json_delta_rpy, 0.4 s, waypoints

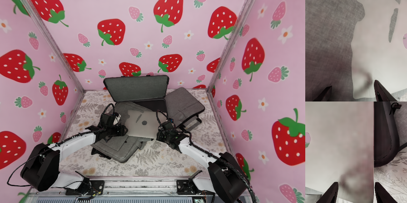R 277 -135 68, 51 28 -82, -11 -92 -38, 60. L 314 127 72, 44 -38 -82, -12 -92 37, 59. Camera -92 -88 879, 63 1 -78, 0 -100 -2

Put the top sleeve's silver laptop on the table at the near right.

{"right": {"position": {"x": 9.7, "y": 19.8, "z": 5.1}, "rotation": {"roll": 0.3, "pitch": -1.4, "yaw": -1.7}, "grip": 0.64}, "left": {"position": {"x": 0.2, "y": -22.2, "z": 4.3}, "rotation": {"roll": -0.8, "pitch": -0.2, "yaw": 0.9}, "grip": 0.65}}
